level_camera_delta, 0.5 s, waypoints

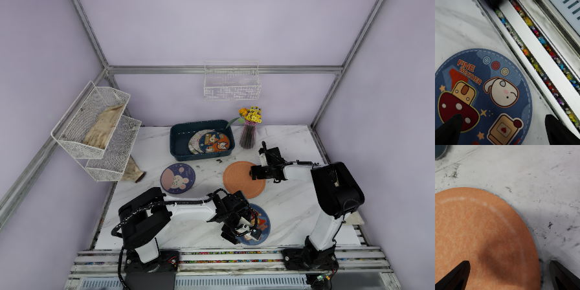R 213 855 522, -26 85 46, 96 18 22, 87. L 107 827 231, 49 86 -15, -54 16 -83, 87. Camera 877, 0 77 64, 100 0 0

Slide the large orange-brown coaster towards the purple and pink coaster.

R498517491498502498499 L500500500500500500501
